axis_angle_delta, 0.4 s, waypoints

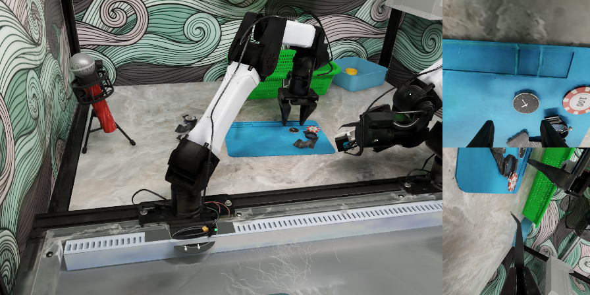R 163 -170 95, 94 -1 -35, 34 30 89, 8. L 309 -38 43, 0 6 -100, -4 -100 -6, 48. Camera -662 364 557, 84 -17 -51, -18 -98 2

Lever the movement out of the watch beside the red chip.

right gripper: 0.0
left position: 0.7 -0.4 1.3; rotation: -0.67 -0.61 0.44 4.4; gripper: 4.8
